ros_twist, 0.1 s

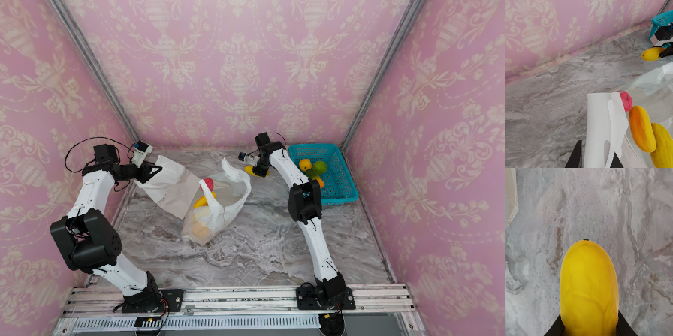R 525 -75 76, 28 26 -92, 92 -34 19, 32. L 435 335 220, 62 -56 -55, -61 -78 12, 18. Camera -110 -45 880, 63 -1 -77, -1 -100 0

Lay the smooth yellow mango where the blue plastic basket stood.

right_twist: {linear: {x: 0.008, y: 0.005, z: -0.035}, angular: {x: 0.00, y: 0.00, z: 0.00}}
right_gripper: {position: 0.027}
left_twist: {linear: {x: 0.000, y: 0.000, z: 0.000}, angular: {x: 0.00, y: 0.00, z: 0.00}}
left_gripper: {position: 0.012}
